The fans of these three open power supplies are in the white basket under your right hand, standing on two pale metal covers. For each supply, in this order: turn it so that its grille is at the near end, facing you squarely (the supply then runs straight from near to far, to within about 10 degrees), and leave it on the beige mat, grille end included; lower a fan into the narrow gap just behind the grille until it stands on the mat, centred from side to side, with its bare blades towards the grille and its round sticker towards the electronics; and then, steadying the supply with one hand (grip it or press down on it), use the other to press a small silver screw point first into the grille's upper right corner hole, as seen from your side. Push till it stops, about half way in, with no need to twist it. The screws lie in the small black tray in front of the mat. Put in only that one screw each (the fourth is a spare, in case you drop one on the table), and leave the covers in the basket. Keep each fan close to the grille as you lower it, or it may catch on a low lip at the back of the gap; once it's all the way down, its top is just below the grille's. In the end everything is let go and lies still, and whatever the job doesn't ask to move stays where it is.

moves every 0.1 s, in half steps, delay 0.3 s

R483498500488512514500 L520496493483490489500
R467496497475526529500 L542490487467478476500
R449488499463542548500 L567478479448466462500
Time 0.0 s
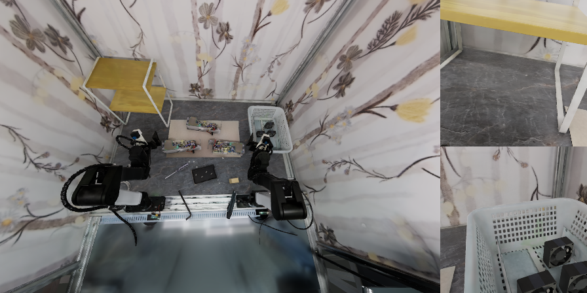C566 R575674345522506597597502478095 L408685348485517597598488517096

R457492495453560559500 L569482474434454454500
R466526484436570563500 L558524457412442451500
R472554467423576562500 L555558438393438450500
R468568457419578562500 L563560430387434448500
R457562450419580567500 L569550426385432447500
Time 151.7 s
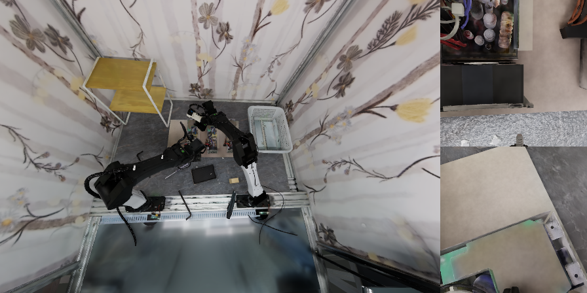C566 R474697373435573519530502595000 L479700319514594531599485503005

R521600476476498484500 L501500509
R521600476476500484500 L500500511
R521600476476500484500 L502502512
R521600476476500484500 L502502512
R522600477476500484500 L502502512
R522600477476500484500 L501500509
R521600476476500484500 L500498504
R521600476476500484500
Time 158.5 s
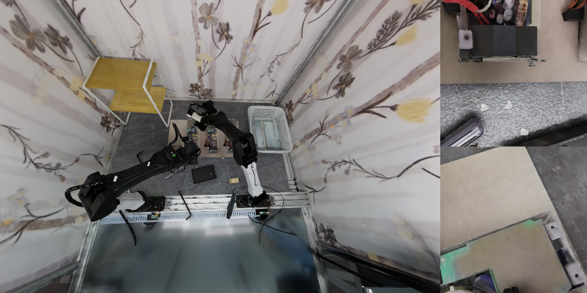C566 R474697373434573519530502595000 L472687310517593533598481503067

R567352484508494512539 L478504485494498509500
R568362482510494513540 L489508496495498507500
R556392479508494512526 L494506500
R525440480503492510512 L497506501
R507476481497490507500 L499504502
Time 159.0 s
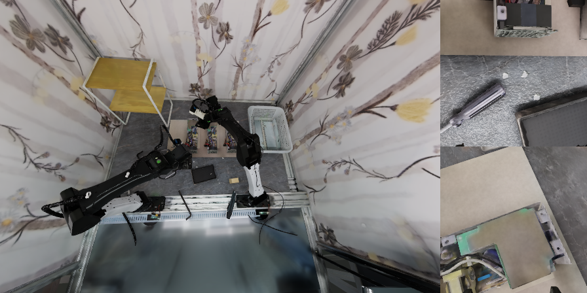C566 R483682372435573520531502595064 L466681304516593532598482503076

R495486485497490507500 L499504504
R492482488501492509500 L499504504
R490480492503492510500 L500502504
R490480494503492508500
R490474498505494509500
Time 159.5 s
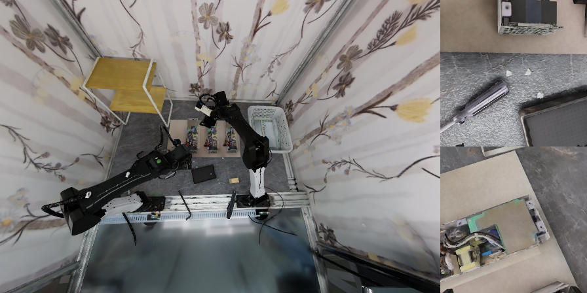C566 R488677370434573520530502595076 L466682303515594531598483504076

R491476501506496507500
R494476504505498504500 L502496501
R496478505505500504500 L502496501
R498480506506500502500 L502496501
R499486504 L502496501
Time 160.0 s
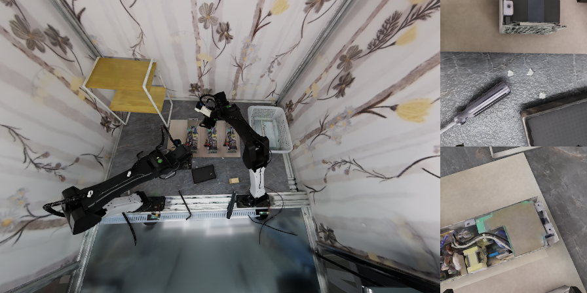C566 R487677369432572516527504596076 L466683303514594530599484504076

R500488506 L502496501
R500492504 L502496501
R500498504 L501496503
hold
R500504500
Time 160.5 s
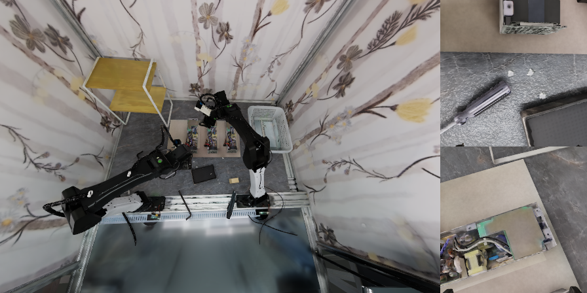C566 R486674369431570518527502596076 L466682303514594531599484504076

R500504500
R502504501
R502504501
R502504501
R500504500
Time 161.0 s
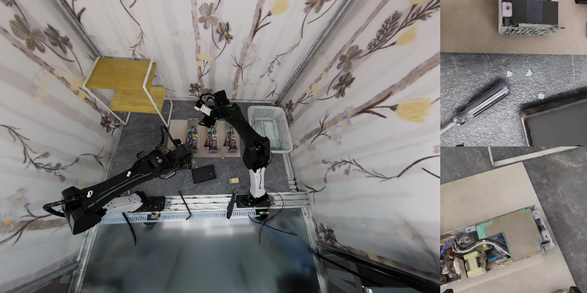C566 R486674369431570518527502596076 L466682303514594531599484504076

R502504501
R502504501
R502504501
R500504500
R500504500
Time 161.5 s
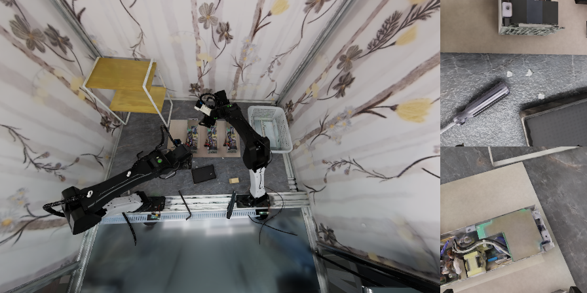C566 R486674369431570518527502596076 L466682303514594531599484504076

R502504501
R502504501
R502504501
hold
hold
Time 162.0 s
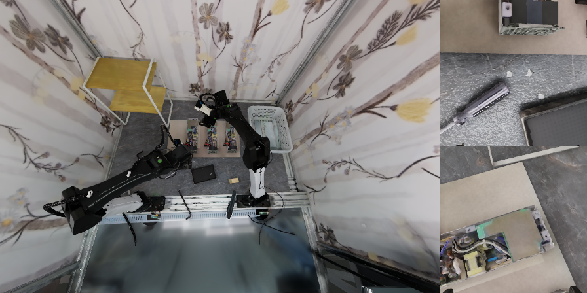C566 R486674370431570518527502596076 L466682303514594531599484504076

done
